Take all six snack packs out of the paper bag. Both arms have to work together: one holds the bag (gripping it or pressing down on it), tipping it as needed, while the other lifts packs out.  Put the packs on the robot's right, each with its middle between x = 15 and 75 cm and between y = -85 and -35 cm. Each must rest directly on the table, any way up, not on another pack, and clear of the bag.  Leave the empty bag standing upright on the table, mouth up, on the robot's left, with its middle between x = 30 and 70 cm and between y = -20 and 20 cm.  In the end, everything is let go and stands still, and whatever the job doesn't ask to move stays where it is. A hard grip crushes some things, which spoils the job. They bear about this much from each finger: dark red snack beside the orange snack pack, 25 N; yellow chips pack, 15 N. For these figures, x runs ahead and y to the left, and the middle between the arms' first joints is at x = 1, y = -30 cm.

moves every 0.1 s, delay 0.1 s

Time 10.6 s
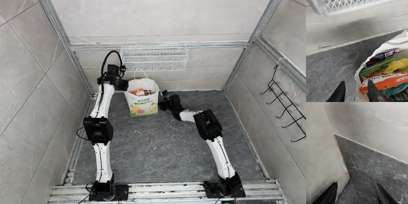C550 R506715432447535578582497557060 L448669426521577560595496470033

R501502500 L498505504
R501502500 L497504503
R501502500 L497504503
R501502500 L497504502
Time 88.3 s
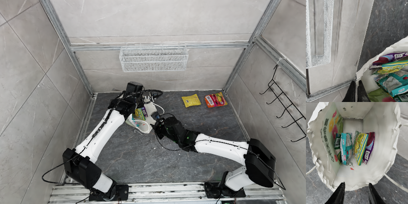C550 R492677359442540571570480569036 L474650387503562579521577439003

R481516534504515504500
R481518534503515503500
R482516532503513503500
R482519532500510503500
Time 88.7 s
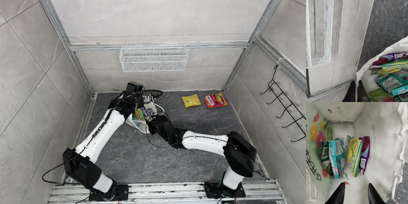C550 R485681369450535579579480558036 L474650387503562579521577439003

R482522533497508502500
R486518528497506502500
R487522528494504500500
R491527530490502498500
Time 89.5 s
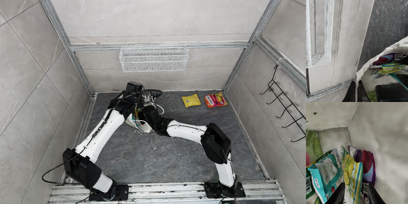C550 R472684387453538580583489554036 L474650387502561579522577440003

R491536509491498496500
R493531507493498497500 L502501499
R494528506494497498500
R491526504494493500500
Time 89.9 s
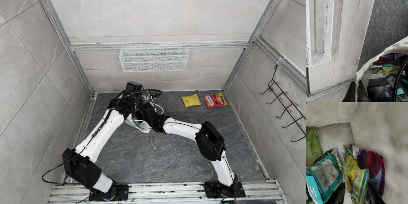C550 R468688389451543576581491557036 L473650387502562579522577440003

R490524501493490501500 L502500499
R493521499493490501500
R492520499493490501500
R491520499494491501500
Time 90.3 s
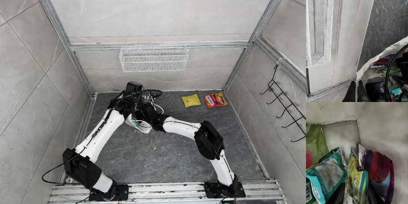C550 R466690388445546570577495564036 L473650387502562579521577439003

R490520500494490502500
R492519503495492501500
R493519505496494501500
R495519504497496500500
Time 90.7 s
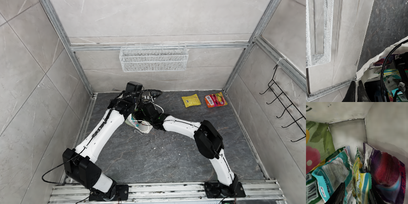C550 R463690388439547564572500569036 L473650387502562579521577439003

R497518503498498499500
R498518503
R499518504
R499517503
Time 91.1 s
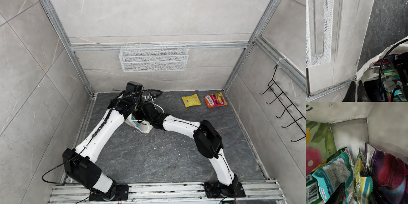C550 R463691387437547562571501571036 L473650387502562579521577439003

R499517504
R500516503
R501513502
R501514500
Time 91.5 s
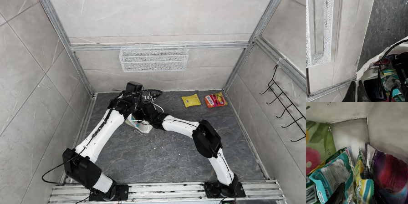C550 R462691388437546562571501571036 L473650387502562579521577439003

R502514499498499498500
R502513498498499497500
R502513498498499497500
R502513497497500497500
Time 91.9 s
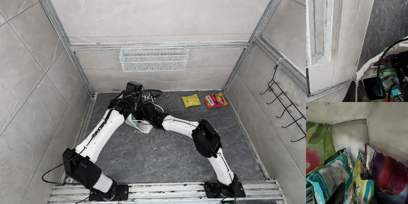C550 R462691389436545562570501571036 L473650387502562579521577439003

R502512497497500497500
R502512497497500497500
R502511497497500498500
R502511497497500498500
R502511497497500498500
R502510497498500498500
R502510497498500498500
R502510497498500498500
R502510498498500498500
R502509498498500498500
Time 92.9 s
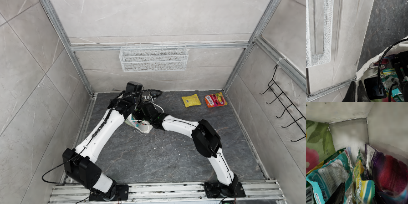C550 R462692389436545562570501571036 L473650387502562579521577439003

R502508498498500498500
R502508498498500498500
R502507498
R502507498
R501507498
R502507498
R502507499
R502507499
R502507499
R501507498
R501507498
R502507498
R502507499498500498494
R502507499498500498494
R501507498498500498488
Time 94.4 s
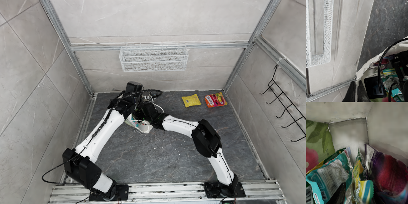C550 R462692389436545562570501571032 L473650387502562579521577439003

R502507498498500498488
R501507498498500498488
R500507497498500498488
R501507498498500498489
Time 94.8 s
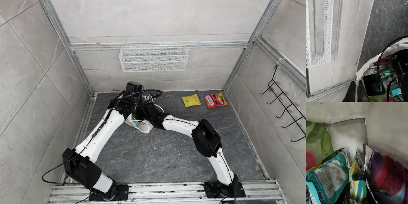C550 R462692390436545562570501571017 L473650387502562579521577439003

R501508498498500498492
R501508498498500497493
R501508498498500497493
R501507498498500498494
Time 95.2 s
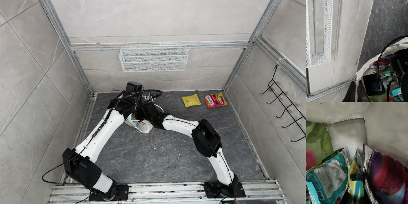C550 R462692390436545562570501571010 L473650387502562579521577439003

R501507498498500498494
R501507497498500498495
R501507497498500498495
R501507497498500498504
R501507497
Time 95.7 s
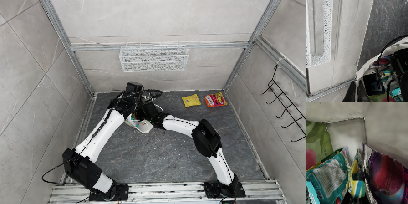C550 R463692390436545562570501571007 L473650387502562578521577439003

R501507497
R501507497
R501507498
R501507497
R501507498
R501507498
R501507498
R501507498
R501507498
R501507498
R501507498
R501507498
R503505495499501499500
R505503493499502499500
R510499488499504501500
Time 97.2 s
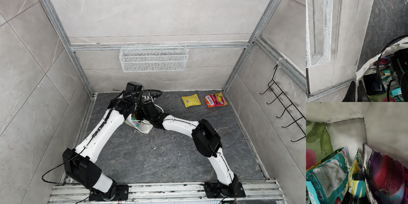C550 R463692390436545563570501571008 L473650387502562578521576439003

R514494483498506502500
R519489477498508504500
R521482474498509504500 L498499501
R524474470498509505500 L497499502
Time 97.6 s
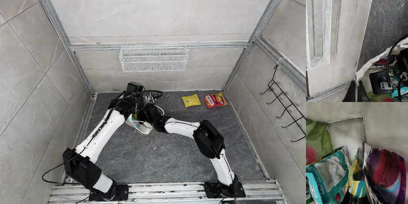C550 R466693387438542566574505567008 L476651386505563578519576438003

R524468468499509506500 L492498504501496500498
R527464465500508507500 L491498504501496500498
R527463464500507507500 L492498504501496500498
R528462463501506505500 L492498504501496500498
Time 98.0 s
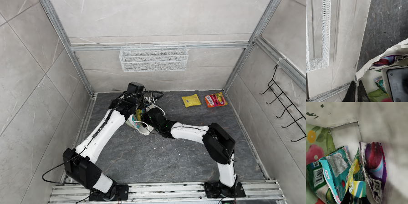C550 R474687380441539571579511560008 L476651386506563578519576437003

R528462464501504504500 L492498503501496501498
R528461462501502503500 L492499503501497501498
R529461460501499501500 L493500503501497502498
R524468468 L494500503501498502498
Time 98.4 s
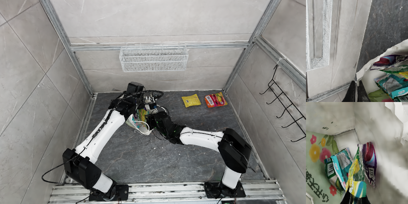C550 R482679371442535574581515557008 L476650386506562578521576438003

R525469469502498498500 L495500503501498502498
R527468468502497497500 L496501502
R529464468503497498500 L498501501500500503498
R531460467504496498500 L499501501500501503498
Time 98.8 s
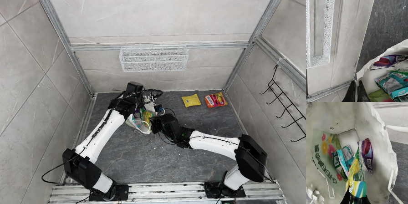C550 R489673363441536572580515558008 L475650387504562578523576439003

R531460466504496498500 L499501500500501503498
R530461468505496498500 L500502500500501503498
R532460467505497498500 L501502500500502503498
R534460467505497499500 L501502500500502503498
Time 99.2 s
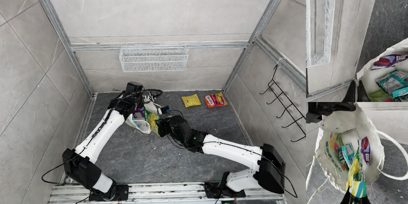C550 R497667355440538571579514560008 L474650387503562579523576439003

R534460469505498500500 L501502500
R536460468505499501500 L502502499
R537460468505500501500 L502501499
R535456471506500503500 L504501498
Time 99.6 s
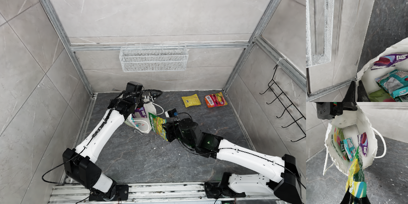C550 R507665345441545567578510562008 L472650388500561579521578441003

R536433481512501510500 L511504495497504497498
R525425493515502516500 L515506493496505496498
R515426501516503518500 L513506493496505496498
R519428501517502517500 L510505494496504497498
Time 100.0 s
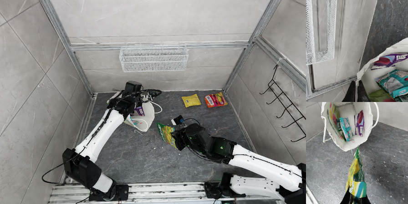C550 R516667337444555562577505564008 L471649388498559580521579442003

R515429503517502517500 L508505495497503498498
R511426504518502519500 L504504496498501499498
R504427506518502520500 L501502498
R506428505517502519500
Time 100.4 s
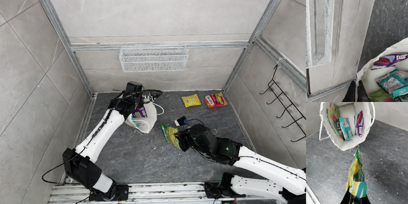C550 R520667335446556562577503564008 L474650387503561579521577440003

R506427506517502520500
R505426506518502521500
R502424507518502522500
R500424507518502522500
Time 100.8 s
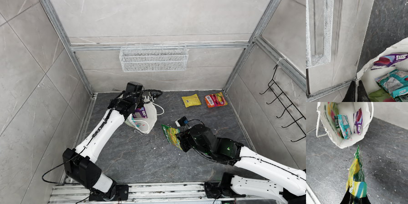C550 R522668335447558562577502564008 L474650387503562579521577439003

R499425508518502522500
R499425508518502522500
R499428508518502522500
R511441514517502515500
